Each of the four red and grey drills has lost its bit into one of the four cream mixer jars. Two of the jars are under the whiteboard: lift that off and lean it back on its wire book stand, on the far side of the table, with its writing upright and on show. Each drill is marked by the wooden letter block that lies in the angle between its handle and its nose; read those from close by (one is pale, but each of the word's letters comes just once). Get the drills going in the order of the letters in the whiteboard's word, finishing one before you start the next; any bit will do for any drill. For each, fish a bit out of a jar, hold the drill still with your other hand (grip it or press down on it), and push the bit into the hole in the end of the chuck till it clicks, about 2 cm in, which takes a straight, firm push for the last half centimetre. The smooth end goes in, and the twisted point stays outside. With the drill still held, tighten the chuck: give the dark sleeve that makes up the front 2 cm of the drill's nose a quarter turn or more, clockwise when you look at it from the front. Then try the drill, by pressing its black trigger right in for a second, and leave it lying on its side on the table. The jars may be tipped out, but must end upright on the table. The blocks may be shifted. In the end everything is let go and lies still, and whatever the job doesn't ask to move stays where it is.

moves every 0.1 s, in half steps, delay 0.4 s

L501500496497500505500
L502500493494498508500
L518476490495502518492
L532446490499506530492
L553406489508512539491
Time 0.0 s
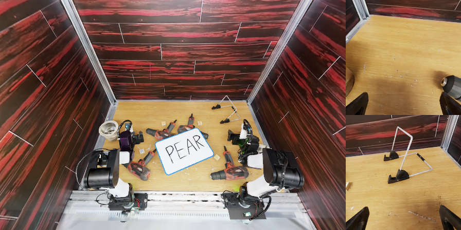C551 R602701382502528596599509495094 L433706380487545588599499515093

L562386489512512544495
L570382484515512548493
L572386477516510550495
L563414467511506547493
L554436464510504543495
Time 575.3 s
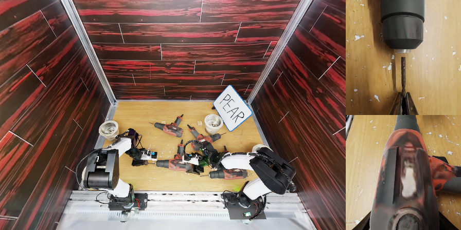C551 R519719329425566504505500600068 L459720332539592491494493400004

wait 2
L503500501
hold
L504500501
L504500501
L506500500
L506500500
L507500502
L509500501
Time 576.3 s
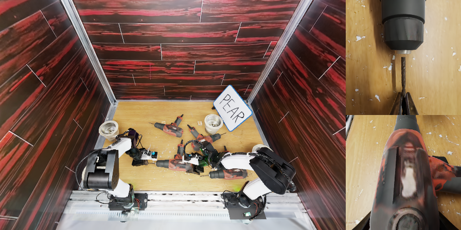C551 R519719329425566504505500600068 L459719332539592492494493400004

L513500500
L517500501
L516500499
L515500500
R496496501501498502490 L515498500501500497497
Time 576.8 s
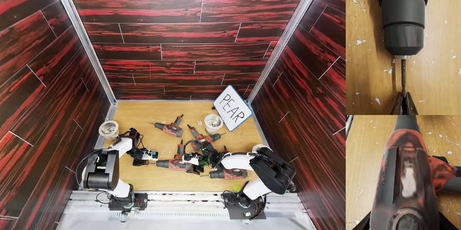C551 R519719329425566504505500600068 L461719332539592491494493400004

R492492502502498506490 L516496499500500494497
R489488504502496508490 L519494500501502489497
R489488504502496508490 L521494500501502489497
R489488504502496508490 L519494500501502489497
R489488504502496508490 L519494500501502489497
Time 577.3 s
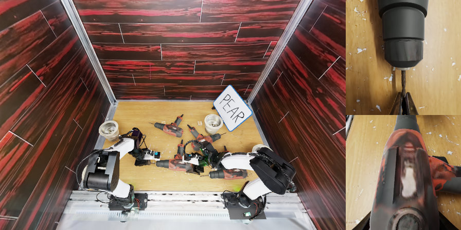C551 R519719329425566504505500600068 L463719332539592492494493400004

R490492503502498506490 L515496500500502494497
R494496502501498504490 L508498499501502496497
R494496502 L508498499
R494496502 L508498499
R494496502 L508498499
R494496502 L508498499
R494496502 L508498499
R494496502 L508498499
R494496502 L508498499
R494496502 L508498499
R494496502 L506498500
R494496502 L506498500
R494496502 L506498500
R494496502 L506498500
R494496502 L506498500
R494496502 L506500500
R494496502 L506498500
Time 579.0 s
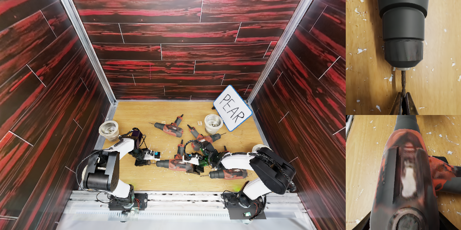C551 R519719329425566504505501600068 L464719332539592492494494400004

R494496502 L506498500
R496496501 L506498500
R494496502 L506498500
R494496502 L504500501
R498498501500500500490 L503498501
R500500500 L500498500500500500497
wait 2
L500498500500500500517
L500498500500500500517
L500500500500500500513
L482504504501498510500
L478508503500498513500
L478508503500498513500
L478508503502498512500
L478506503501500510500
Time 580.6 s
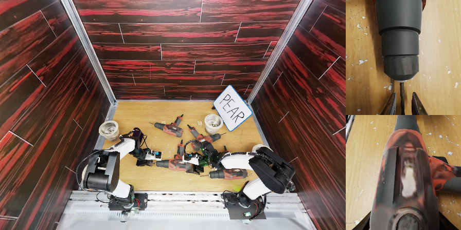C551 R519719329425566503505501600068 L467718331545589491492494401019

L478508503501500508500
L480508502
L482508502501500502500
L483510499498498501500
L482512497
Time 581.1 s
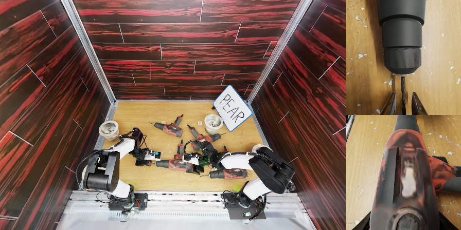C551 R519719329425566503505501600068 L465719332541591492493494400019

L488512495
L494512494
L498510492
L498510492
L498508494
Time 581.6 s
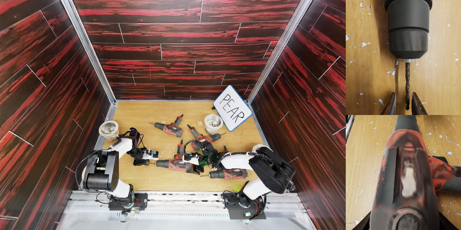C551 R519719329425566503505501600068 L461719333540591494495496400019

L499506496
hold
hold
hold
hold
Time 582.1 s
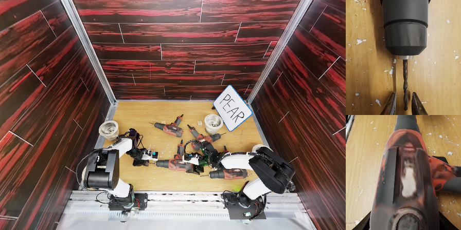C551 R519719329425566503505501600068 L461720332540591492494494400019

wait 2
L502502499
L503504501
L504508499
L504508499
L505508496
L505506496
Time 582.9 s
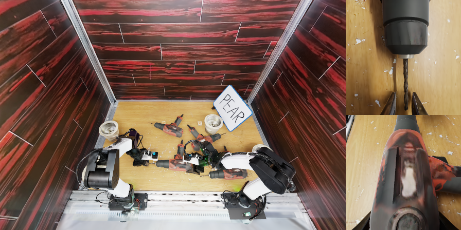C551 R519719329425566503505501600068 L460721332540591492494494400019

L503506497499500503500
L498510494499500504500
L499508496
L499508496
L499508496
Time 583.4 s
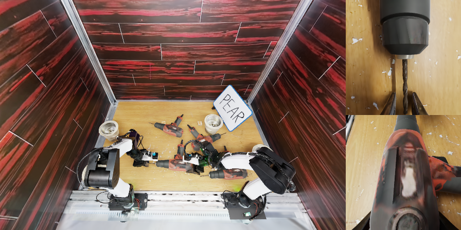C551 R519719329425566503505501600068 L460722332540591492494494400019

L498508494
L499508496499500504480
L499508496499500504480
L499508490495500504493
L498508492
L498508492
L498508492
L498508492
L498508492
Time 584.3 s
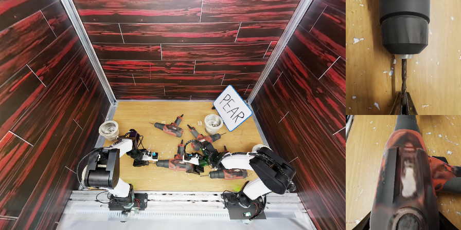C551 R519719329425566504506501600068 L460722332540591493494495400002

L498508492
L498508492
L498508492
L498508492
L498508492
L498508492
L498508492
L498508492
L498508492
L498508492
L498506492
R496500499 L506508492496500499498
R491498497501496502490 L512508490496502495498
R479494494504492505490 L522516478491504492498
R470492491504490507490 L534522468488506487498
R460488487506486511490 L542528455484508484498
R450486482506482513490 L553536443479510479498
R446484482507480515490 L556536440479512481498
R443482480507480517490 L562536438477512482498
R443482480507480517490 L562536438478512484498
R445482480505480517490 L563538440479510486498
R445482480505480515490 L563540442479510488498
R445482480505482515490 L564540444479510488498
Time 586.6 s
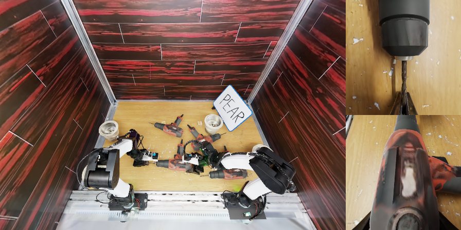C551 R519719329425566504505500600068 L460722332539592493494495400002

R445484480503482516490 L567540445479510488498
R445484480503482516490 L570538448481508487498
R445482480503482516490 L570538448481508485498
R445484480503482516490 L572538448480508483498
R457486484502486512490 L556530457482504485498
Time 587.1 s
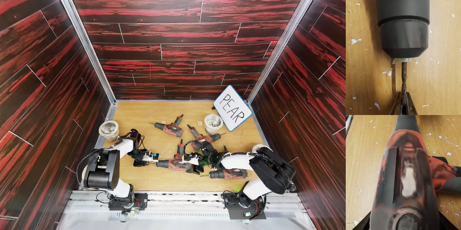C551 R519719329425566504505499600068 L460722332537593493492496400002

R467490488501490510490 L544524467486502488498
R473490488499490509490 L539522471488504487498
R500500500500500500490 L500500500500500500498
R500500500 L500500500
L510504491
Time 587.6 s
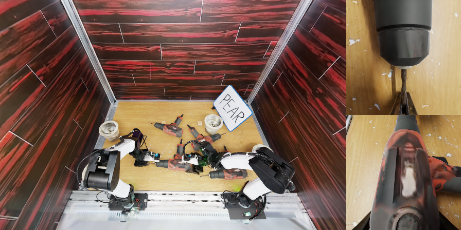C551 R519719329425566505505498600068 L461722332532594493493495400002

L510504493
L508504493
L509504495
L508504493
L508504493
L509504495
L509504495
